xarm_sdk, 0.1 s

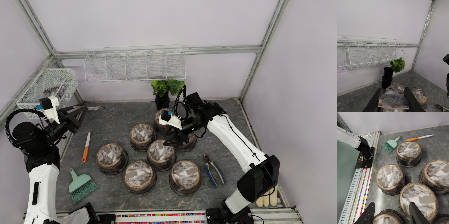R 245 -40 285, -12 83 -55, 98 0 -20, 50. L 322 277 412, 77 -63 10, -64 -75 17, 32. Camera -135 -46 893, 66 -1 -76, -5 -100 -2
right.set_servo_cartesian([245.1, -40.0, 284.7, -159.6, -54.0, 73.4])
right.set_gripper_position(457)
left.set_servo_cartesian([322.2, 277.1, 411.8, 59.2, -78.5, 80.7])
left.set_gripper_position(293)

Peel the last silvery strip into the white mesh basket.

right.set_servo_cartesian([254.2, -58.0, 277.4, -164.7, -52.0, 72.1])
right.set_gripper_position(459)
left.set_servo_cartesian([346.2, 305.5, 414.5, 77.7, -78.8, 68.6])
left.set_gripper_position(0)
